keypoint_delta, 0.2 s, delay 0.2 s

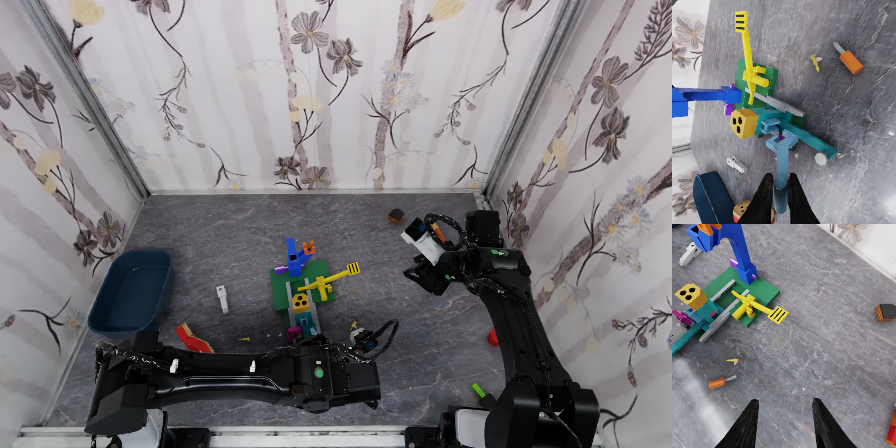R 170 687 442, -54 71 45, 64 -1 77, 36. L -38 755 292, -3 72 69, 41 64 -65, 9. Camera 903, 0 77 64, 100 0 0

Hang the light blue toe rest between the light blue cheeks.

R500500500497500496502500503 L502529510463493504480502494
